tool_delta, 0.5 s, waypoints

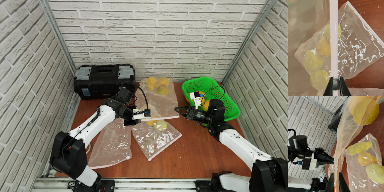R 179 656 440, -88 19 45, 38 84 39, 8. L -21 732 420, 53 83 17, -2 21 -98, 10. Camera 895, 1 78 63, 100 -1 0

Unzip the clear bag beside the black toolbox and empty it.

R498518495512505511496 L505510459495532496490
